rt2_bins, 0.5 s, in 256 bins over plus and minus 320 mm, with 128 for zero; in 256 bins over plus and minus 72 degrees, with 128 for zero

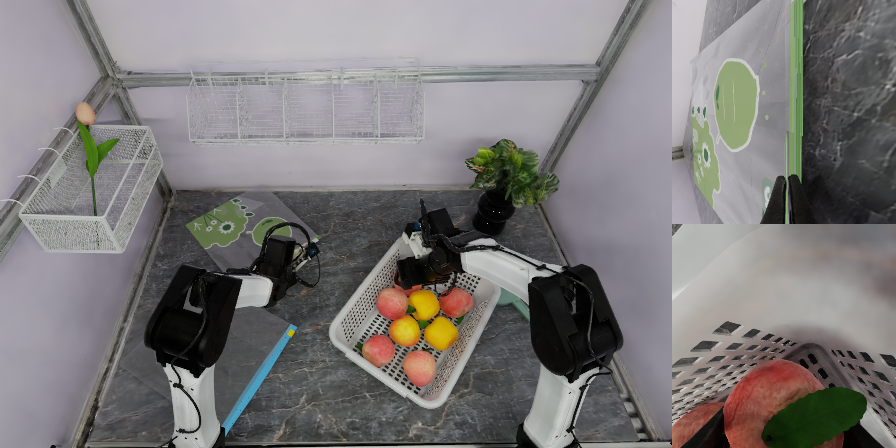R 396 -125 53, 28 32 -91, 29 -93 -23, 70. L 465 212 21, 73 12 -67, -55 -47 -69, 1. Camera -113 62 872, 64 -1 -77, -1 -100 0

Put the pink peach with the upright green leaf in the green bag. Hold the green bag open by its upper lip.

0 124 124 151 128 129 128 96 128 126 145 129 129 128 255
